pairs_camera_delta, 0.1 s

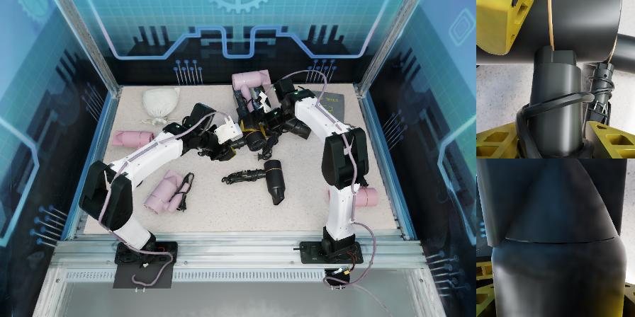R 36 -95 951, -81 35 47, 56 19 81, 65. L -28 -39 925, 61 14 78, 36 83 -43, 43. Camera 943, 0 -50 -87

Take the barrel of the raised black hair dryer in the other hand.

R: rotation rx=-0.1 ry=-0.1 rz=+0.0 grip=-40 | L: grip=-38
